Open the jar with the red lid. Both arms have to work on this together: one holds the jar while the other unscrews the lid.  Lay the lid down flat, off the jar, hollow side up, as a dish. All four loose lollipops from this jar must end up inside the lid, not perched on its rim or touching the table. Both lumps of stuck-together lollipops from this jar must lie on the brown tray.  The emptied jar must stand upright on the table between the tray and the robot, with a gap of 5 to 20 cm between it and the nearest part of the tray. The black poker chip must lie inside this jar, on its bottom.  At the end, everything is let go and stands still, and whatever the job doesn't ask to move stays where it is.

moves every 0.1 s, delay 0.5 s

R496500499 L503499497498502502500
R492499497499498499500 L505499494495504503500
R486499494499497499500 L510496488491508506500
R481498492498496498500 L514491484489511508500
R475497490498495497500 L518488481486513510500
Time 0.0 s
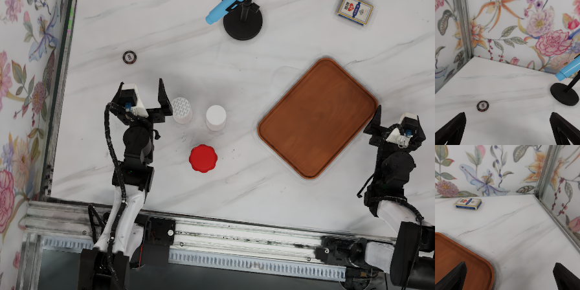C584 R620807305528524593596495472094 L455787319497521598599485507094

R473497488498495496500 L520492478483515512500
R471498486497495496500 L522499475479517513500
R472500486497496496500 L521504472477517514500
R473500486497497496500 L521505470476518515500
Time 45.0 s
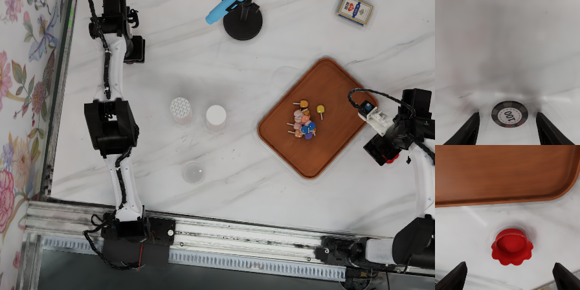C584 R609813287500600504571497570093 L438833346500600502600500501063

R456507519502499504482 L500507499498500500469
R456507521502499504491 L500507499498500500469
R462507518501500504500 L500507498498500500483
R464508517501500504500 L500507498499500500493
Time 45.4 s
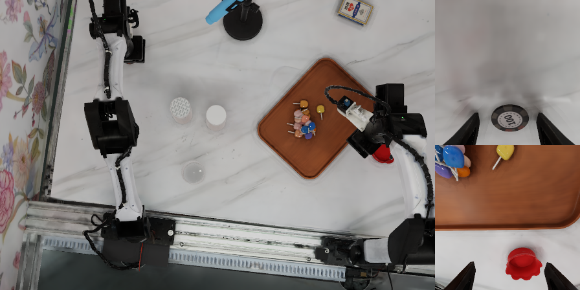C584 R596812291497600505568498573065 L438834347500600502600500501063

R465508515501500503500 L500507498499500500493
R469508514 L500507498498500500493
R472508513501500502500 L500507497
R482508509 L500499496
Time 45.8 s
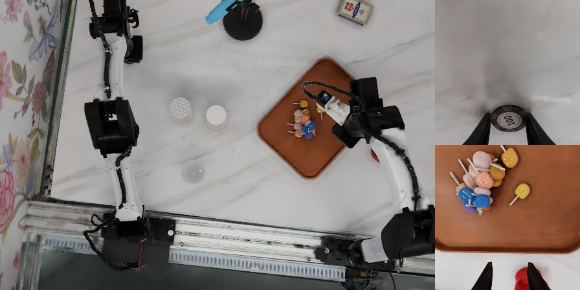C584 R583812295494600508566498575037 L438834347500600502600500501039

R490508507 L500490495
R493508505 L501484494499500500504
R494508504 L501479493
R494508504 L501475495500500500490
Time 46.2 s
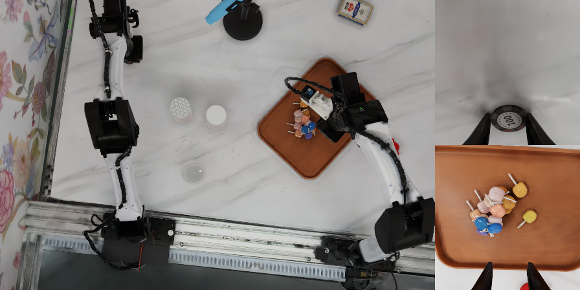C584 R573813299491599509565498576037 L438834347500600502600500501039

R494508504 L501472497
R494507504 L500470500502500500504
R496504502 L500469501503500500500
R498500502 L500470501504500500500
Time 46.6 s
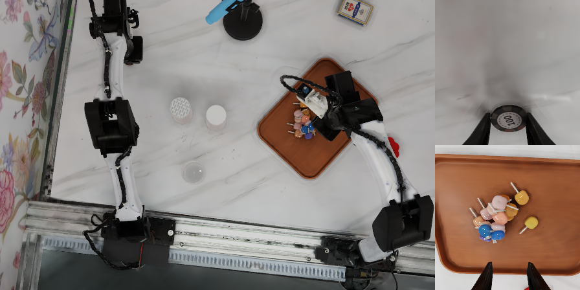C584 R571813300491599510565498576037 L438834346500600500600500501039

L500470500503500500490
L500469500504500500490
L500469502505500500504
L501472502505500500500
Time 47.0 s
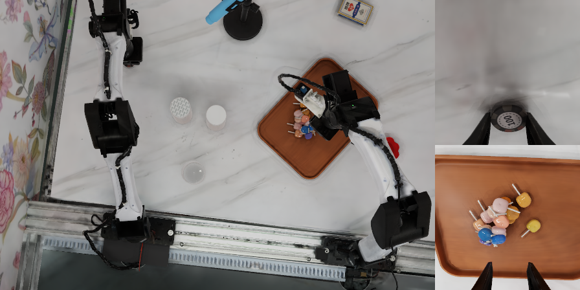C584 R570815300491599509565499576037 L438832344500600497600500501038

L501472503505500500500
L500472503505500500490
L500472503505500500490
L500472504506500500504
